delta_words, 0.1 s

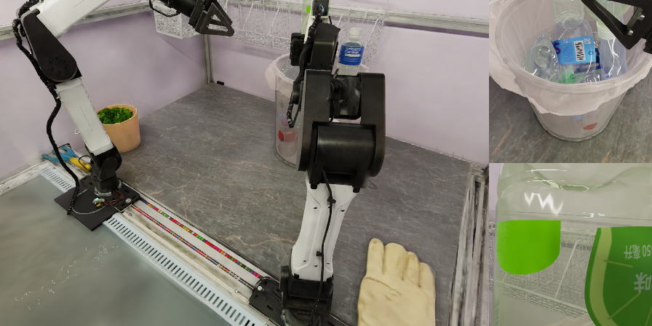R 170 198 759, 10 -24 97, 99 -3 -11, 60. L -44 178 766, 86 50 7, 9 -1 -100, 91. Camera 577, 0 63 78, 100 0 0

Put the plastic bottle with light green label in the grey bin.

R up 13 near 5 tipaway 5 tipleft 1 close 41 L open 1
